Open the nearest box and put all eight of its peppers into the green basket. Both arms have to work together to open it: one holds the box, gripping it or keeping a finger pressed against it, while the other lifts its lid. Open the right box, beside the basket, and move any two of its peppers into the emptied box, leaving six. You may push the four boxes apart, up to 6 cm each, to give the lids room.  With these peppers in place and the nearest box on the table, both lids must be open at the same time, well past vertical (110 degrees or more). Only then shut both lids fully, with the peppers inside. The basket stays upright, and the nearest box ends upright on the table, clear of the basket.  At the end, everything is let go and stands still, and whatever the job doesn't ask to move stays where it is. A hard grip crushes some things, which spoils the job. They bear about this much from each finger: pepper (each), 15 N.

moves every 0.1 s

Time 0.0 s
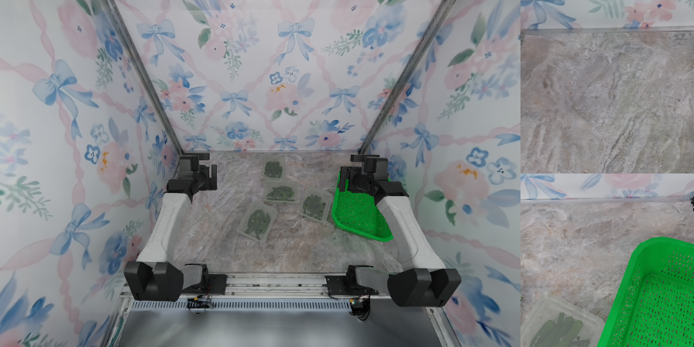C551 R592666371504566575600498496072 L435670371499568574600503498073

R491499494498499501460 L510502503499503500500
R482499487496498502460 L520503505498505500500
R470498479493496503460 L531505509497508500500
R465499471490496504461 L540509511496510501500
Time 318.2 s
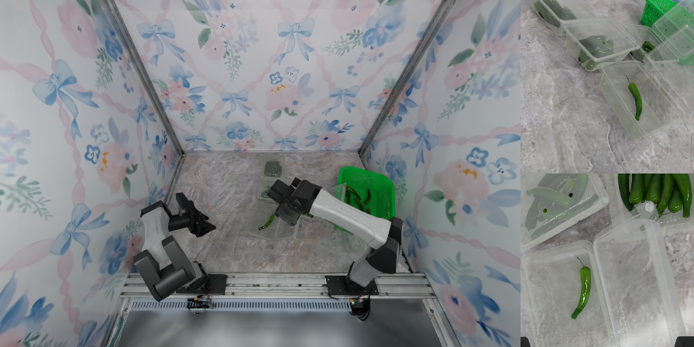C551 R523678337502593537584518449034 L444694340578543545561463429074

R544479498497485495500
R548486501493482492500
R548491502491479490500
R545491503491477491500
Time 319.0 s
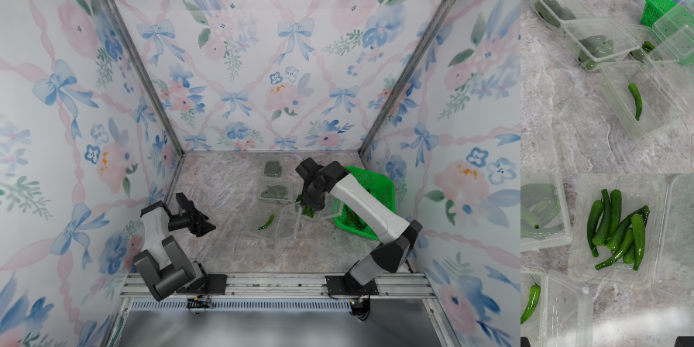C551 R549674347506596528597500477034 L444694340578543545561463429074

R523507506494478496500
R516511506496480498500
R512514508498481499500
R511517509498483500500
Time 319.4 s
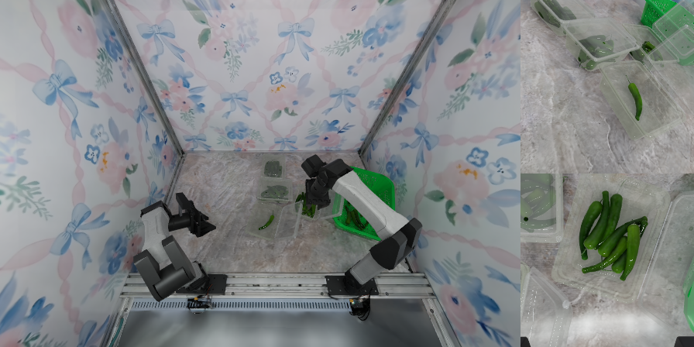C551 R554678349505597525600496494034 L444694340578543545561463429074

R509513510499486501500
R507511510500488501500
R504510508500489501500
R503510507500491501500
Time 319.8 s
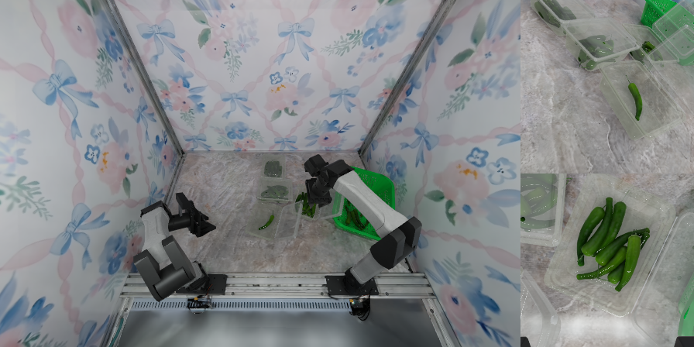C551 R556680352503596527600496504034 L444694340578543545561463429074

R504510506499492501500
R504510506499492501500
R504510505499493501500
R503509504499493501500
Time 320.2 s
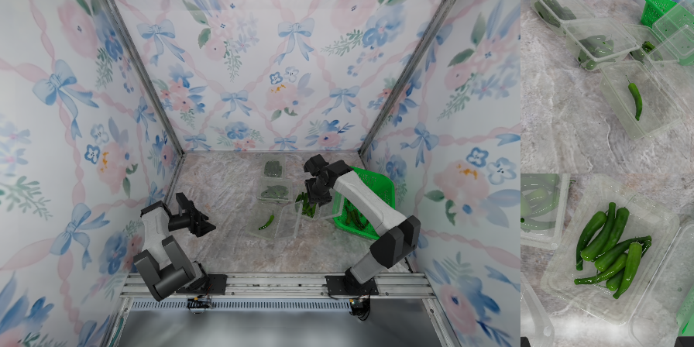C551 R557682354502596527600496509034 L444694340578543545561463429074

R502507502499495501500
R501505501499496501500
R501504499498498501500
R501504498
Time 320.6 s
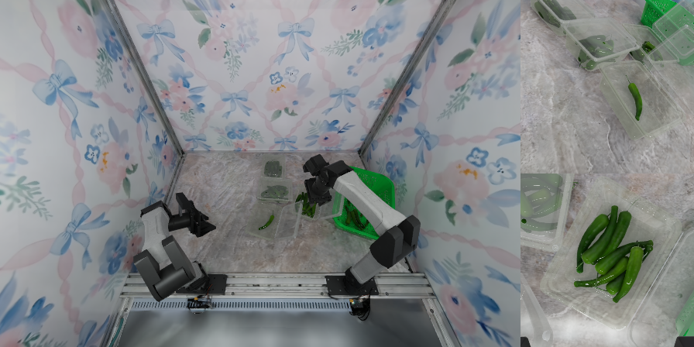C551 R557683355501596528599495512034 L444694340578543545561463429074

R502504498
R502504498
R501503498
R500502498
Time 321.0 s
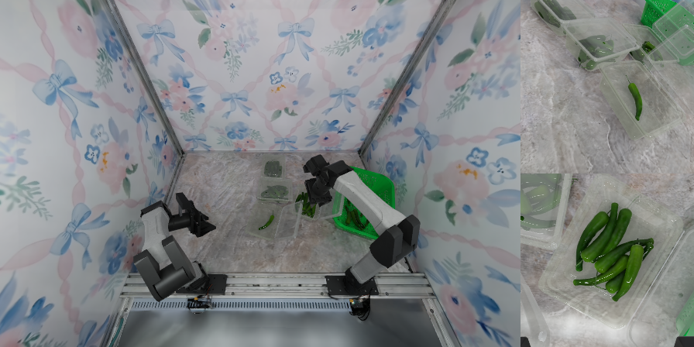C551 R557684355500596526599496512034 L444694340578543545561463429074

hold
hold
hold
hold
R503508507498502498500
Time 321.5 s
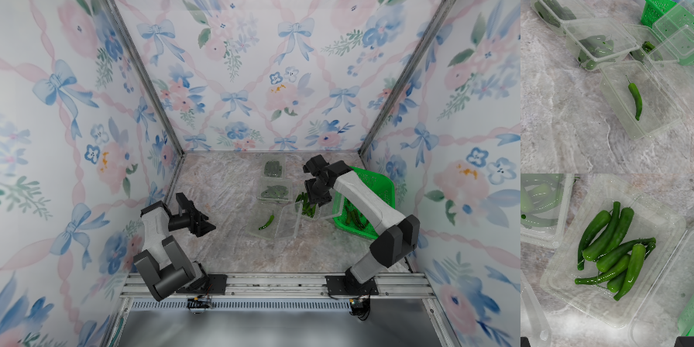C551 R557684354500597526599497513034 L444694340578543545561463429074

R506514515497505496500
R508522524495508495500
R509523531495510494500
R509520536497511494500
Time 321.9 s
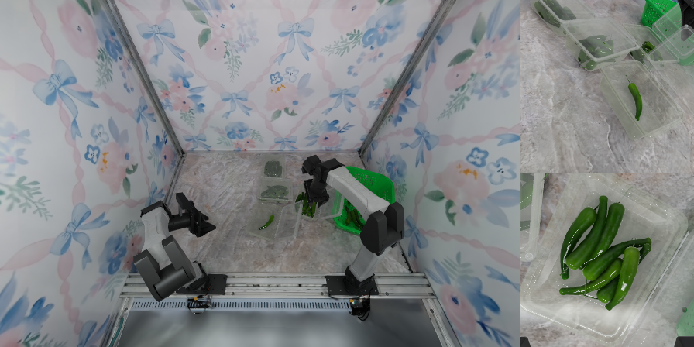C551 R559694360506599515599493508034 L444694340578543545561463429074

R509518537499511493500
R507509526501508495500
R507508522501508495500
R507505520501507495500
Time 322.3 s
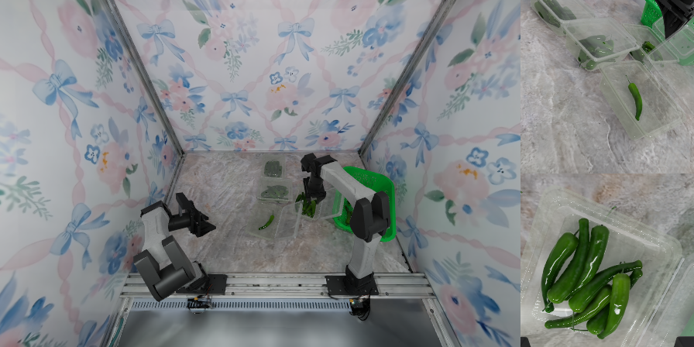C551 R561700367511599511599489501034 L444694340578543545561463429074

R507506522501507495500
R508506518500506495500
R508505513499506496500
R506502510500505496500
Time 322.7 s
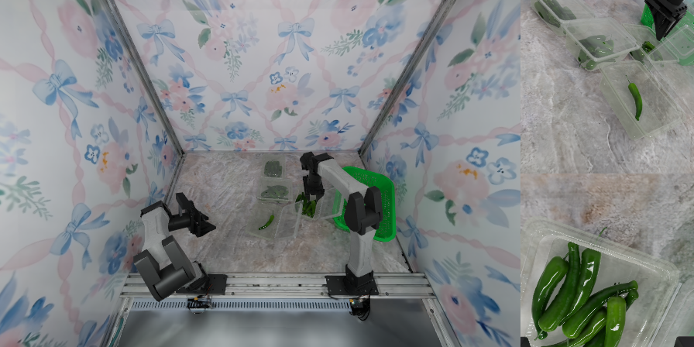C551 R563704372514599509599486497034 L444694340578543545561463429074

R505500510500505496500
R505500509500504496500
R505500509500504497500
R506501509500504497500
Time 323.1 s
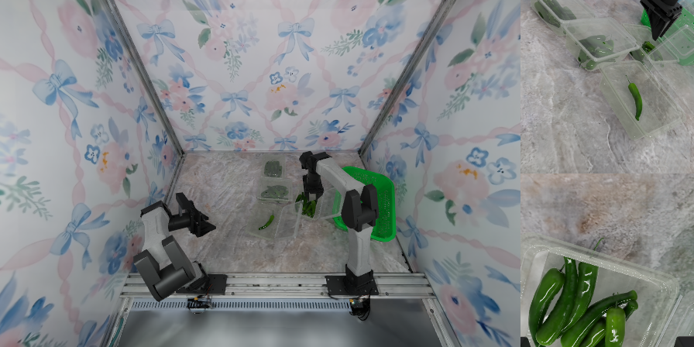C551 R563706375516598507599485495034 L444694340578543545561463429074

R506500507500504497500
R505498506501503497500
R504496504501503497500
R503494503502502497500
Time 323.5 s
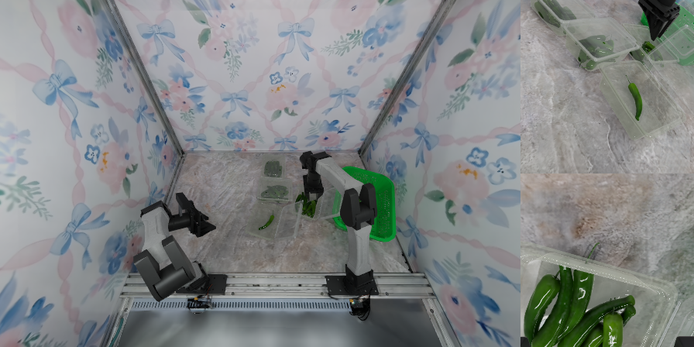C551 R564707375517598506598484494034 L444694340578543545561463429074

R503494503502502497500
R503495503502502498500
R502496503
R501497502
